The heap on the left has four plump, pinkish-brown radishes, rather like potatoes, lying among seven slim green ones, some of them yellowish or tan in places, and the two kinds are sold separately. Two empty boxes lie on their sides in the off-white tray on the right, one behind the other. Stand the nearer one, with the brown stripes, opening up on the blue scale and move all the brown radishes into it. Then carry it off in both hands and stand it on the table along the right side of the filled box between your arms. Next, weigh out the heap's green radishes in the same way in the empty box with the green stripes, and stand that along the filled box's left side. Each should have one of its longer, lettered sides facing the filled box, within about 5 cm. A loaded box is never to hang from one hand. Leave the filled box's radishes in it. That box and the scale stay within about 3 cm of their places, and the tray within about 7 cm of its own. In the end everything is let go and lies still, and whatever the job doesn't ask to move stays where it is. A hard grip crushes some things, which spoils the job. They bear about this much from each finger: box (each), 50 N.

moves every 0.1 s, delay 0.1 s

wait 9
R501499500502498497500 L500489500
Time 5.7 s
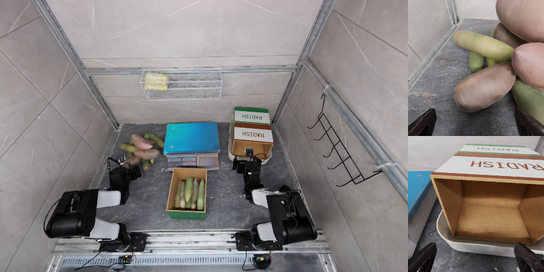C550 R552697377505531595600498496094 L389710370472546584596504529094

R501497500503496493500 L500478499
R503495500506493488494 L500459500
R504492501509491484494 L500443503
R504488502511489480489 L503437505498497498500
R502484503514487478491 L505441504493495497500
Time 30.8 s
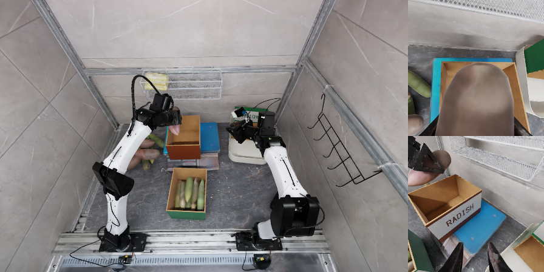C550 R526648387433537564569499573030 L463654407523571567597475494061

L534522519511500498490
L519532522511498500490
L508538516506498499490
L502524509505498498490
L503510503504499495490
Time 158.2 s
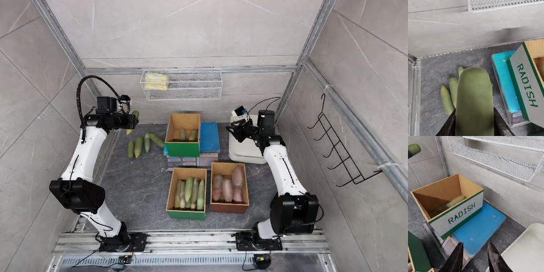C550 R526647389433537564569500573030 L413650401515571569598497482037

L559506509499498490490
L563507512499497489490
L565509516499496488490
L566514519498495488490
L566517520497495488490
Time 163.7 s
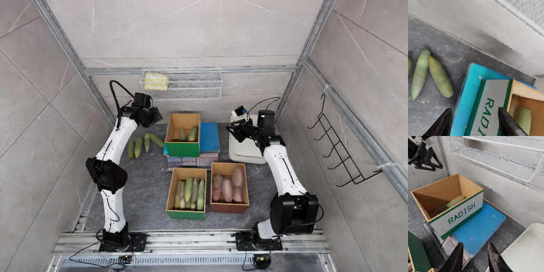C550 R526647389433537564569500573030 L429668419507579561586464537056

L468571508484483505500
L473571506485484505500
L477564503487486505500
L480558502488488505500
L482545501490490505500
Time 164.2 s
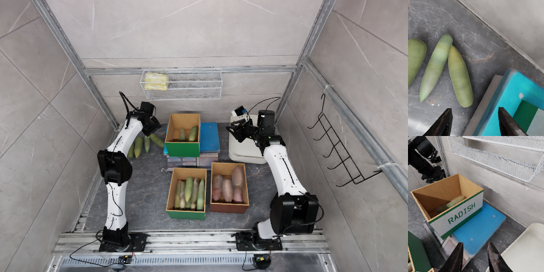C550 R526647389433537564569500573030 L422692422497588547580474554056

L484536501492491505500
L486520500496493504500
L488508499498495504500
L489501498499496503500
L490501498499497503500
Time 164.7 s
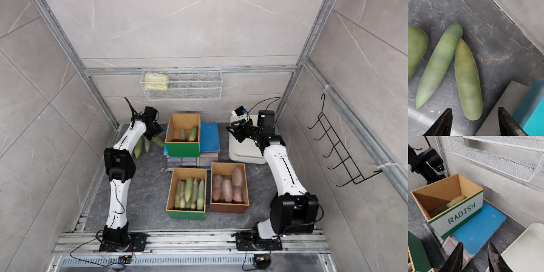C550 R526647389433537564569500573030 L420703423493591540576479561056

L490501498499497503500
L490501498499498503500
L491501498499498503500
L494502498499499502500
L497502498
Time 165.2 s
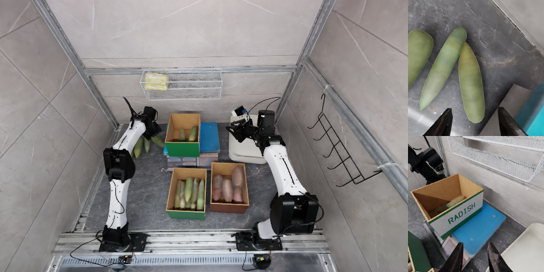C550 R526647389433537564569500573030 L417702423490591540575480563056

L500502498
L500502498
L501502498
L501502499
hold
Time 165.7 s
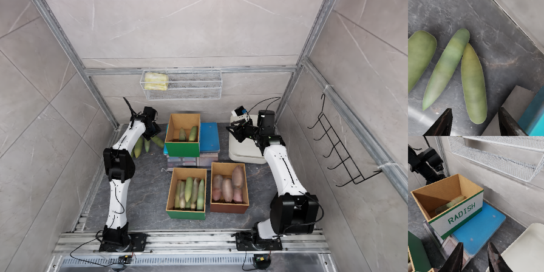C550 R526647389433537564569500573030 L417703422490591539575481563056

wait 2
L500511504499500501500
L498523508498499501500
L497535511497499501500
L496542513497499501500
L495539514
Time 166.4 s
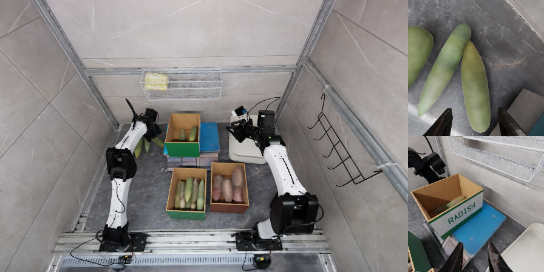C550 R526647389433537564569500573030 L417712423489593535575485564056

L494531517
L495523518504499500500
L495523517504499500500
L496518513
L496512509
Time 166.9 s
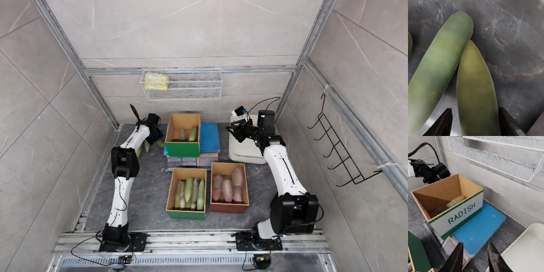C550 R526647389433537564569500573030 L416722427489593535575485565056

L497506506
L497503505
L497502505
L497503505
L498503504
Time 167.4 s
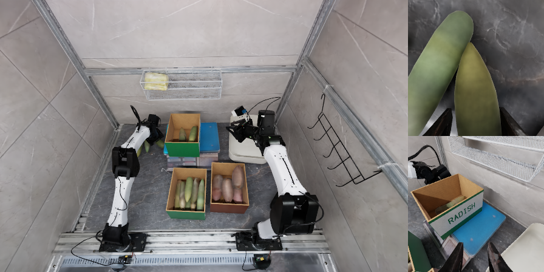C550 R526647389433537564569500573030 L415723428488593536574484565056

L499502503
hold
hold
hold
hold
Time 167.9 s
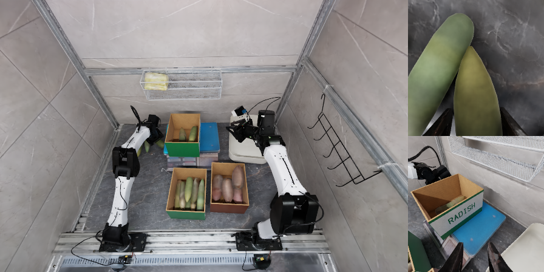C550 R526647389433537564569500573030 L415724428488592536574484565056

hold
hold
L500500500500501500460
L500500500500500500460
L499501498498500501460
L499501498499500501460
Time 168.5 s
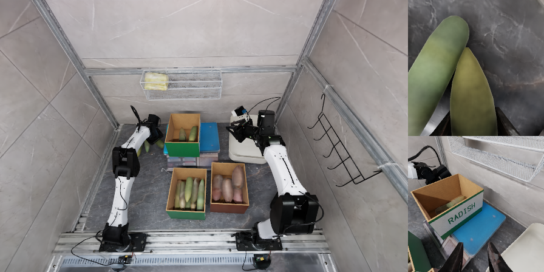C550 R526647389433537564569500573030 L415724429489592537575483565046

L499501498499500500460
L500488496500501501490
L501475493501503501490
L500454489502507503490
L500433484504510504490
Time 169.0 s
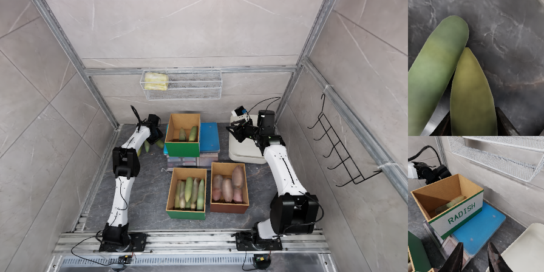C550 R526647389433537564569500573030 L415724428488593536575485564046

L498413481508514504490
L497396484513516504490
L496390485517518504490
L495393486518519504490
L495403483516521504490
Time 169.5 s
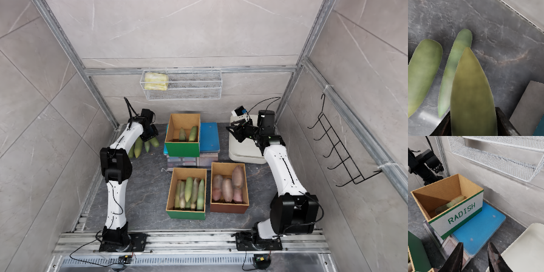C550 R526647389433537564569500573030 L413701419488591540586489550046

L497409483515522504490
L498412480514522504490
L500412477513523504490
L501412475513523503490
L501411475514523503490
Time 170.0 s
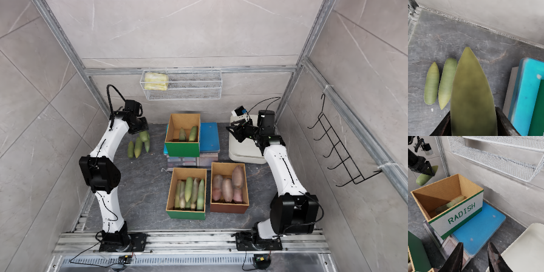C550 R526647389433537564569500573030 L409675412493585552596491528046

L503419480514519501490
L504427482513517501490
L507445487511512499490
L509460491509509498490
L509468493508506497490
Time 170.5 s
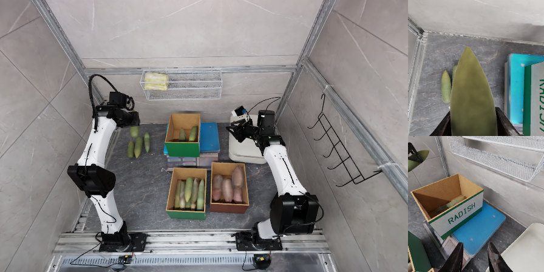C550 R526647389433537564569500573030 L406658407498582557599495511046

L509468495509504497490
L508467497510503496490
L508466498511503496490
L507468498510503497490
L505474500509502498490
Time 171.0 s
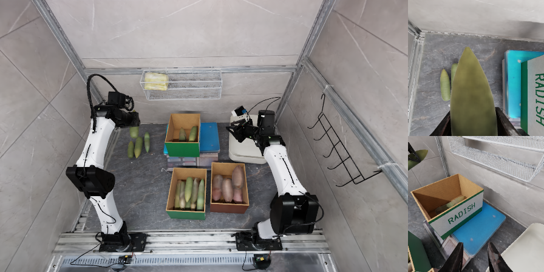C550 R526647389433537564569500573030 L408654405501580559599493507046

L503485503506501499490
L502497505
L501504505
L501505503
L501506502
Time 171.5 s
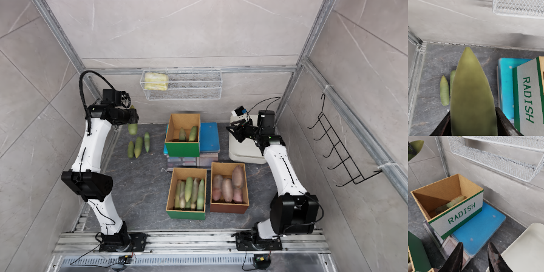C550 R526647389433537564569500573030 L408649405503576565599492506046

L501506502
L500506502
L499506502
L499506502
L500506501
L500506501
L500505501
L499505501
L500503501
hold
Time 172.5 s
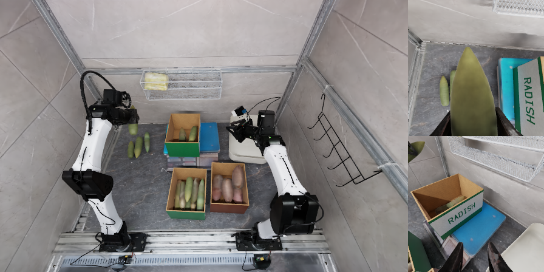C550 R526647389433537564569500573030 L408650406503577564599492506046

hold
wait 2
L512498500502501502490
L523497501504501505490
L540495502507502509490
L552491502510502512490
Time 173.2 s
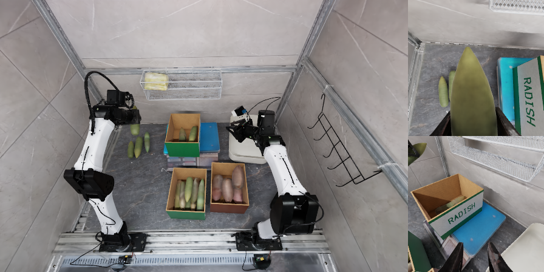C550 R526647389433537564569500573030 L412652407502577564600494504046

L559483503515502515490
L559477504518500517490
L558474505520498517490
L556474507521497518490
L551483512519496518490
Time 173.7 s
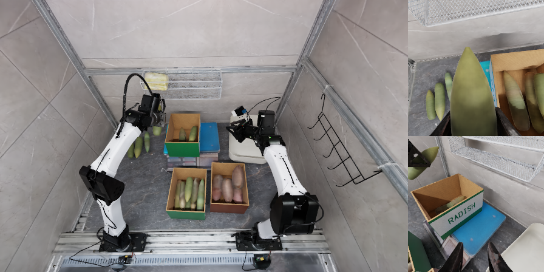C550 R526647389433537564569500573030 L445650406496566575599515492046

L548491516516495518490
L532507520510494517490
L518518521506493515490
L501529518500493513490
L491535517497492511490
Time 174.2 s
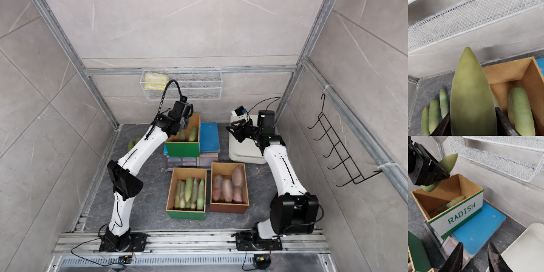C550 R526647389433537564569500573030 L465657412487558580594532493046

L488535508495491509490
L486536501494490509490
L483537493492489509490
L482539489490489509490
L479541486488489509490
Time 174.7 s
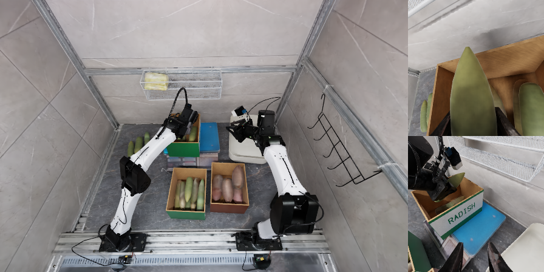C550 R526647389433537564569500573030 L464671414478563575592538495046

L476542485486490509490
L476535486487491508490
L477527487489492508490
L480516490492493506490
L483508494495494505490
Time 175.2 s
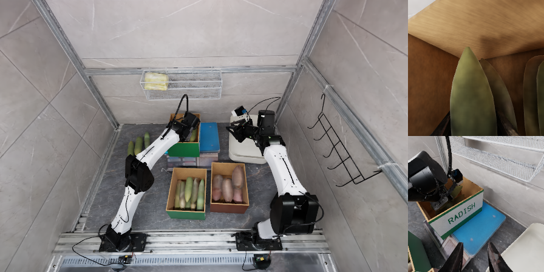C550 R526647389433537564569500573030 L461684411470571563590543495045

L486505494497495504490
L487504495497496504490
L488503496498497504490
L488503496498497504490
L489502497498497504490
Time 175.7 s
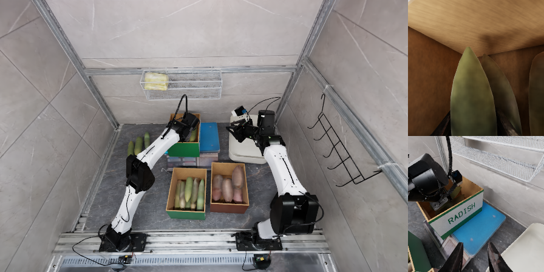C550 R526647389433537564569500573030 L459685410468572561590544496045

L491502497499498504490
L493501498500498503490
L497500500
L499498500
L500497501
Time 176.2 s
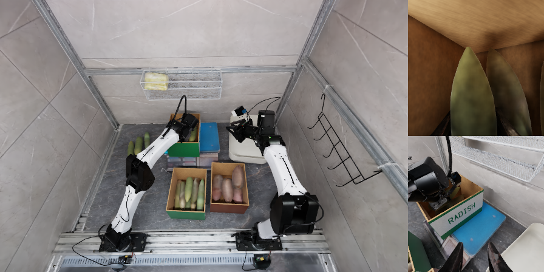C550 R526647389433537564569500573030 L457686409464572559589546497045

L500498501
hold
hold
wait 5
L501499500500500500514
L501499500500500500511
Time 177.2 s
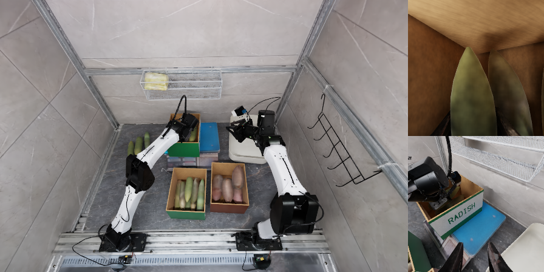C550 R526647389433537564569500573030 L457686409464572559589546498045

L501499499500500500510
L501501498
L501502498
L501502498
L503491497501502499500
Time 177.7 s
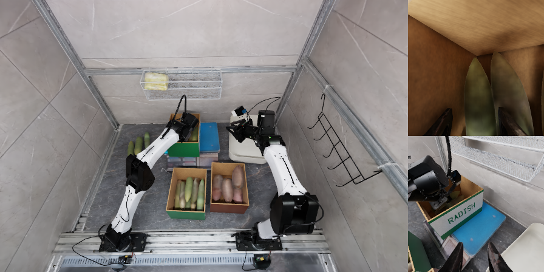C550 R526647389433537564569500573030 L457685410463571560588547499055

L505480496503503498500
L509462494507505496500
L511444492511507494500
L513426491515509492500
L517416490518511491500
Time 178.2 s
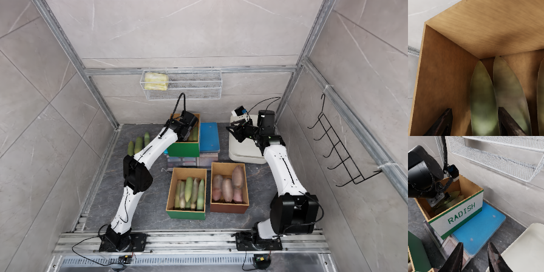C550 R526647389433537564569500573030 L457678409466569564590545499055

L501425495516508489500
L483440501512505488500
L462472509504500487500
L446496517498496487500
L439514519493494486500
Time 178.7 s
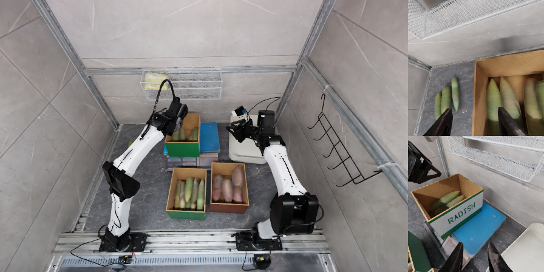C550 R526647389433537564569500573030 L448654409476561576595531505055

L442520518491495485500
L449525515491495484500
L454529513490495484500
L460543512487496484500
L464555513485496485500
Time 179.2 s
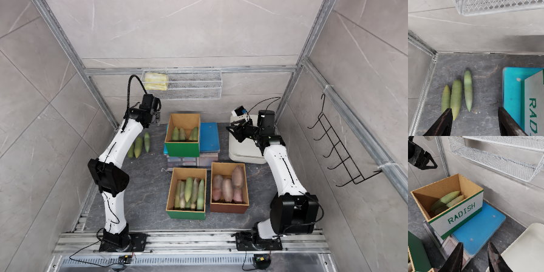C550 R526647389433537564569500573030 L423660415475570567597519516055

L472570514483496486500
L477577513482496487500
L485577510482497488500
L489573508483497488500
L493564506486498489500
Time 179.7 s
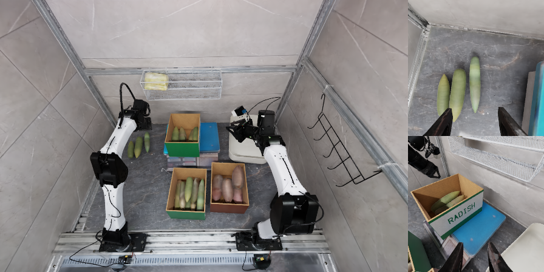C550 R526647389433537564569500573030 L407687420478586547596511524055

L496557504487498490500
L499546502490499492500
L501536502492499493500
L503525499494500494500
L504516499496500495500
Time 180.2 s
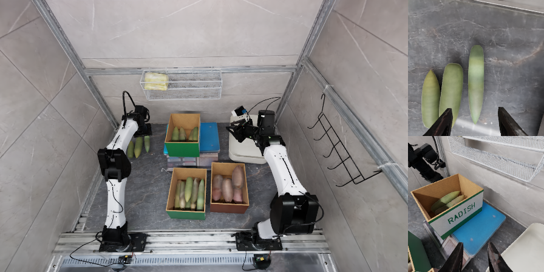C550 R526647389433537564569500573030 L404702422482591536596509526055

L504512499497501495500
L504511499497501496500
L504511499497501496500
L504512499497501496500
L503512498497501497500
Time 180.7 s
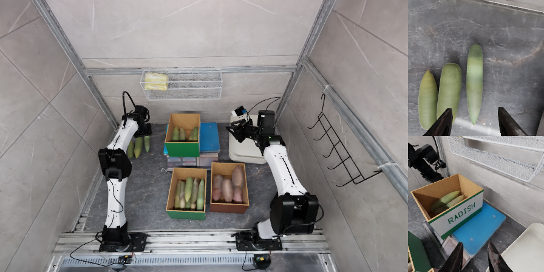C550 R526647389433537564569500573030 L404702422484592536596507526055

L502509498498500498500
L501504499
L501502499
L500503499
L500502499
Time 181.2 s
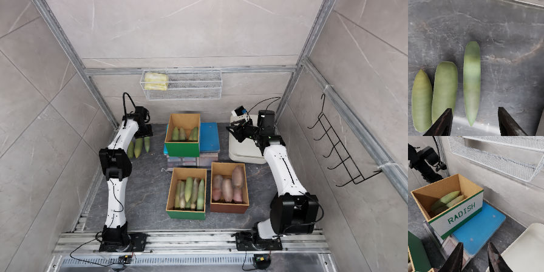C550 R526647389433537564569500573030 L405704422486593534596505526055

hold
hold
hold
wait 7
L498510502501501501500
L496521505503501501500
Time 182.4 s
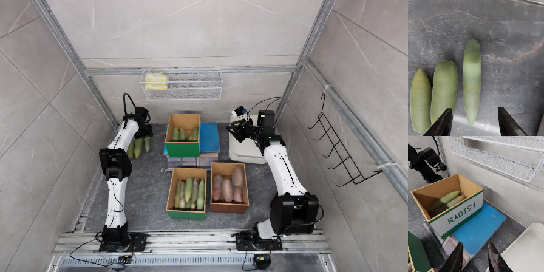C550 R526647389433537564569500573030 L405706422486593534596505526055

L494529508504502501500
L493522514507502501500
L492511521510502501500
L493510523509502501500
L494514520506502501500
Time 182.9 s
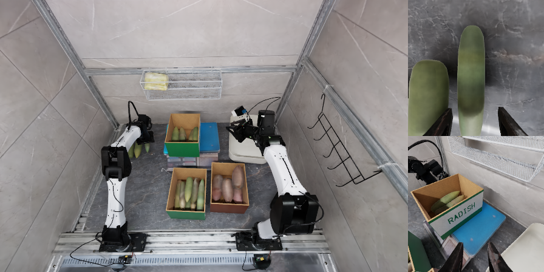C550 R526647389433537564569500573030 L403719422485593533596506526055

L495520516504502501500
L496518510
L497510507
L497503505
L498502503
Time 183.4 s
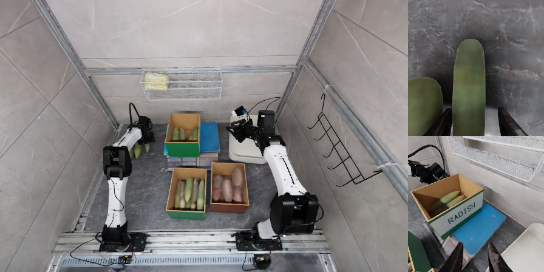C550 R526647389433537564569500573030 L402724426485591538596505526055

L497502502
L498503501
L498503500
L500503500
L500503500
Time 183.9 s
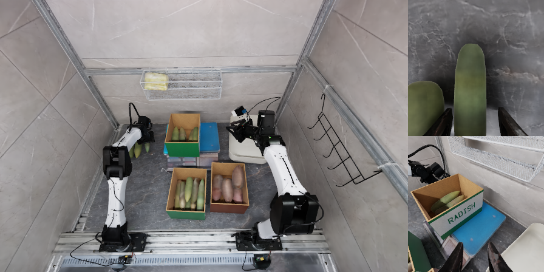C550 R526647389433537564569500573030 L402724427485591539597505525055

L500502499
hold
hold
hold
L500500499499499500460
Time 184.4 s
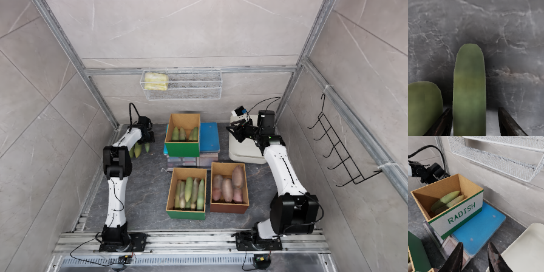C550 R526647389433537564569500573030 L402724427485591539597505524055

L500500499499499500460
L501500500499500500462
L502499500500500499466
L502500500500500499466
L502500500500500499466
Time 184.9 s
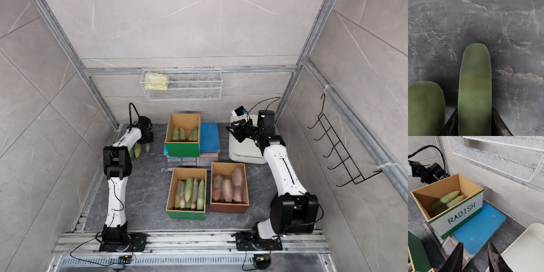C550 R526647389433537564569500573030 L401724427485591538597506525035

L503487498501501499490
L503474495502502499490
L505453491504505499490
L506433486506507499490
L508413482510510499490
L508397486516512499490
L509392487519514498490
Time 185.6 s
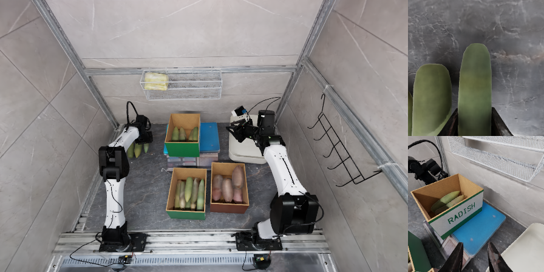C550 R526647389433537564569500573030 L402715421488592537598505519035

L509396487520515498490
L509405484518515498490
L508411481517515499490
L508412480517515499490
L508411478517515499490
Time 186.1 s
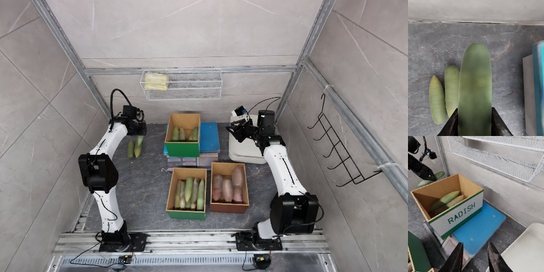C550 R526647389433537564569500573030 L406682414499584554600500502035

L509410477518515498490
L509411477518515498490
L508419482517513499490
L507426485516511499490
L506444489513508499490
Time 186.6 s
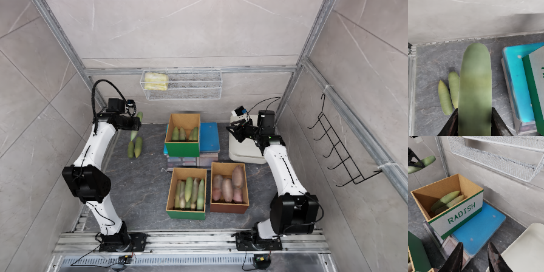C550 R526647389433537564569500573030 L407663408508578562599498489035

L504459492511506499490
L503466494509504500490
L502467495510503500490
L501466496510502500490
L501466497511502500490
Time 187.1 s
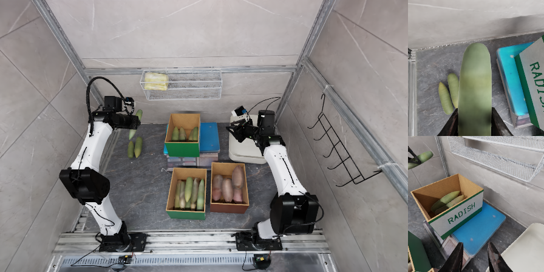C550 R526647389433537564569500573030 L408659406511577563599498485035

L501468498510502500490
L500473500509501500490
L500485502506500500490
L500496504
L500503504
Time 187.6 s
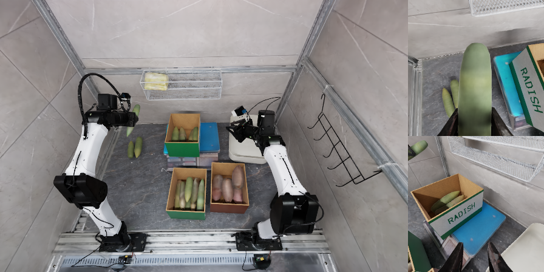C550 R526647389433537564569500573030 L409649405513571570599499483035

L500505502
L500505501
L500506501
L500506501
L500506501
L500506501
L500506501
L500506501
L500505501
L500505501
L500504501
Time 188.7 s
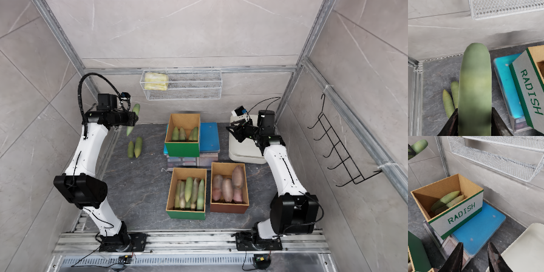C550 R526647389433537564569500573030 L409649406513570570599499483035

L500504501
L500504501
L500503500
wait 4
L511500501500500499490
L522500502501500498490
L536499504501499496490
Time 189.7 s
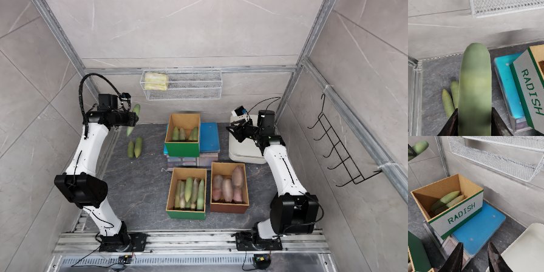C550 R526647389433537564569500573030 L409650406512571570599499484035

L550498506502499494490
L559496509504498493490
L562494511505496492490
L563491513506494492490
L563489514506493492490
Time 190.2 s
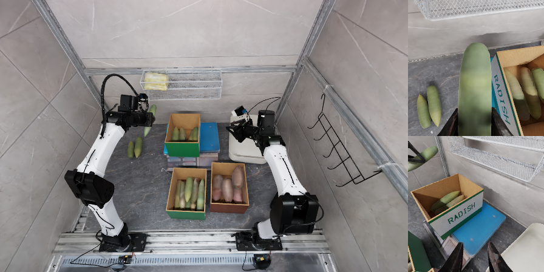C550 R526647389433537564569500573030 L432653407518570569598494481035

L562485515507493491490
L561483515508492491490
L558487514507492491490
L555491514506492492490
L542505513504493494490
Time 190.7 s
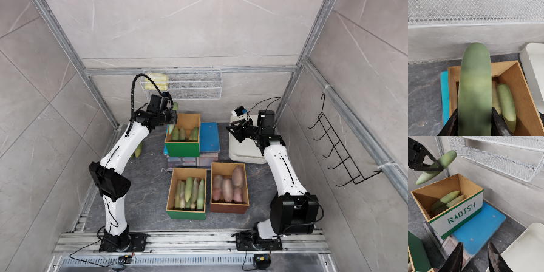C550 R526647389433537564569500573030 L463652412522564573597485483035

L529517512502494497490
L512530509499495499490
L503536509498496501490
L498538501496498502490
L499533493495500502490
